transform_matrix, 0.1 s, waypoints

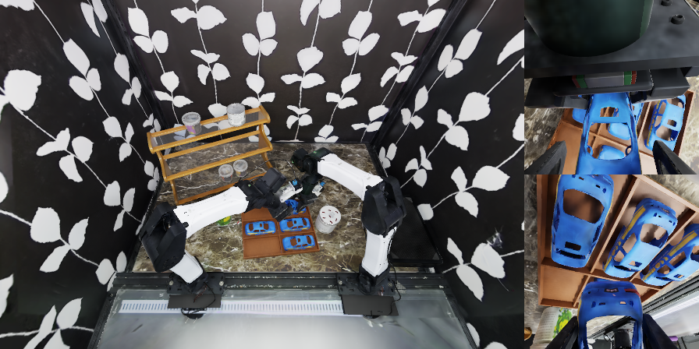R 269 -62 122, -22 29 -93, -86 -50 5, 50. L 243 -15 161, 27 -53 -80, -89 -45 0, 74. Camera -158 75 873, 61 0 -79, 1 -100 1
right matrix: 0.453 -0.863 -0.222 0.269 -0.816 -0.502 0.286 -0.062 -0.359 0.052 -0.932 0.122; gripper: 0.050
left matrix: 0.360 -0.893 0.269 0.243 -0.716 -0.450 -0.535 -0.015 0.599 0.000 -0.801 0.161; gripper: 0.074

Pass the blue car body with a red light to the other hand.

right matrix: 0.461 -0.861 -0.216 0.268 -0.813 -0.508 0.287 -0.062 -0.356 0.044 -0.933 0.122; gripper: 0.009
left matrix: 0.352 -0.896 0.272 0.243 -0.713 -0.445 -0.542 -0.014 0.606 -0.003 -0.795 0.162; gripper: 0.032
